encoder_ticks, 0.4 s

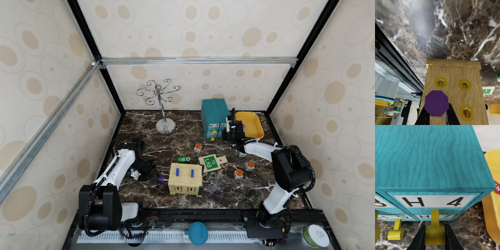R joints 19 101 57 7 11 8, 464 -176 115, 81 8 -59, 10 -100 0, 22. L joints -2 74 50 -74 31 -85, 161 217 119, -13 -51 -85, 99 -9 -10, 17. Camera -137 68 883, 65 0 -76, 0 -100 1
2269,3192,2698,2127,2179,2139,22,2028,2894,2615,1203,2395,1078,17

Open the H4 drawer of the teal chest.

2288,3145,2634,2136,2195,2148,18,2028,2894,2615,1203,2395,1078,0
